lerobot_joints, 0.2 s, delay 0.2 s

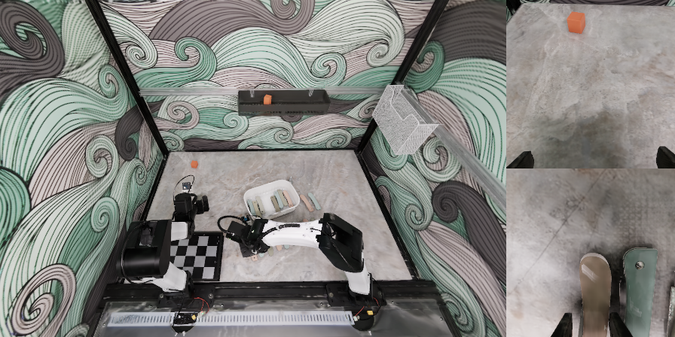R joints 69 117 80 -45 8 51, 168 69 21, 19 9 -98, 31 -95 -2, 28. L joints 4 89 24 34 -3 -3, 379 332 63, 85 9 -52, 11 -99 1, 93. Camera -125 58 876, 64 0 -76, -1 -100 -1
{"right_j1.pos": 69.0, "right_j2.pos": 117.1, "right_j3.pos": 80.4, "right_j4.pos": -44.9, "right_j5.pos": 8.5, "right_j6.pos": 50.7, "right_grip.pos": 31, "left_j1.pos": 3.7, "left_j2.pos": 89.3, "left_j3.pos": 24.0, "left_j4.pos": 33.7, "left_j5.pos": -2.7, "left_j6.pos": -2.7, "left_grip.pos": 100}

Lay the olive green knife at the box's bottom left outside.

{"right_j1.pos": 69.3, "right_j2.pos": 114.5, "right_j3.pos": 83.3, "right_j4.pos": -51.1, "right_j5.pos": 10.5, "right_j6.pos": 50.8, "right_grip.pos": 29, "left_j1.pos": 3.7, "left_j2.pos": 89.3, "left_j3.pos": 24.0, "left_j4.pos": 33.7, "left_j5.pos": -2.7, "left_j6.pos": -2.7, "left_grip.pos": 100}
